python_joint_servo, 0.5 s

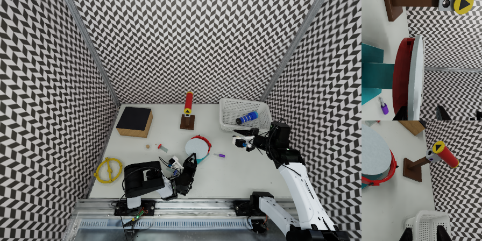R joints -3 53 52 -33 -43 -85, 278 -200 271, 64 65 -42, 61 -9 79, 27. L joints -74 105 23 77 -53 -94, 229 0 121, 93 -36 -7, 7 -1 100, 33. Camera -118 68 881, 62 0 -79, 0 -100 0
right.servo_j([-0.045, 0.917, 0.909, -0.583, -0.743, -1.481])
right.gripper.move(0.027)
left.servo_j([-1.292, 1.825, 0.399, 1.348, -0.928, -1.637])
left.gripper.move(0.033)

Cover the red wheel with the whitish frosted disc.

left.servo_j([-1.402, 1.769, 0.321, 1.308, -1.029, -1.650])
left.gripper.move(0.034)
